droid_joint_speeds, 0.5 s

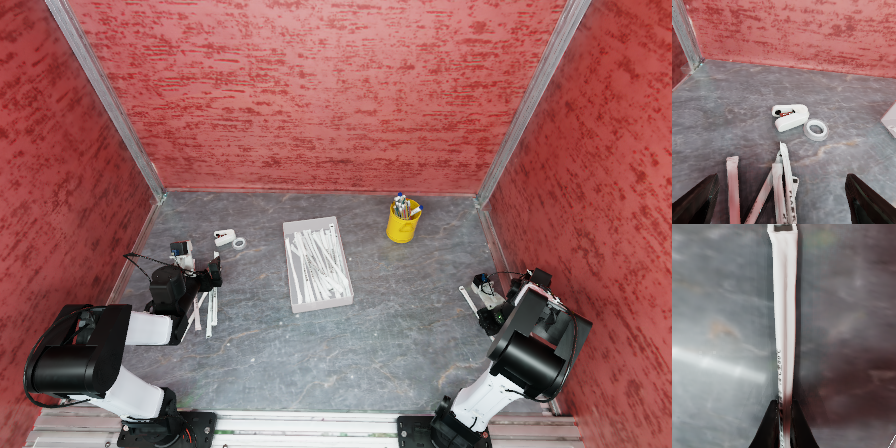R joints -38 99 52 -35 -13 -55, 263 -463 15, 24 7 -97, 32 -95 1, 7. L joints 2 90 20 51 0 -5, 386 311 96, 94 2 -34, 4 -100 8, 89. Camera -121 -55 894, 63 0 -78, 1 -100 1

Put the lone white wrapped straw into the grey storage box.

[0.00, -0.11, 0.14, -0.23, 0.01, 0.00, 0.96, 0.00, 0.00, 0.00, 0.00, 0.00, 0.00, 0.00]
